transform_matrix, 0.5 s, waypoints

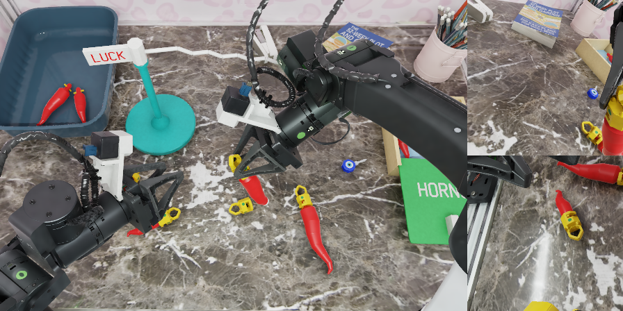R 258 -4 178, -35 74 -57, 92 15 -36, 26. L 240 111 180, 69 -68 -24, -54 -71 44, 44. Camera -2 3 716, 46 1 -89, 1 -100 0
right matrix: 0.182 0.920 -0.348 0.258 0.651 0.153 0.743 -0.004 0.737 -0.362 -0.571 0.178; gripper: 0.026
left matrix: 0.473 -0.543 0.694 0.240 0.173 -0.714 -0.678 0.111 0.864 0.441 -0.244 0.180; gripper: 0.044

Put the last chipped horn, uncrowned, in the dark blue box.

right matrix: 0.204 0.939 -0.277 0.284 0.470 0.155 0.869 0.000 0.859 -0.307 -0.409 0.224; gripper: 0.000
left matrix: 0.286 -0.654 0.700 0.240 0.259 -0.651 -0.714 0.063 0.922 0.386 -0.017 0.200; gripper: 0.045
